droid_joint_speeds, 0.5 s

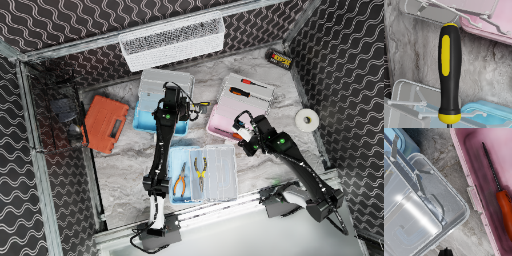R joints 19 82 72 -62 -22 -9, 270 -148 183, 14 44 -89, 53 -79 -31, 0. L joints -24 138 143 -68 18 79, 496 31 180, 29 -46 -84, -89 19 -41, 3. Camera 212 85 1246, 17 -4 -98, -26 -97 0

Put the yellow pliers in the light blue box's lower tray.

[-0.22, -0.18, -0.40, 0.08, -0.16, -0.54, 1.00, -0.17, 0.05, 0.01, 0.16, 0.01, 0.08, 1.00]
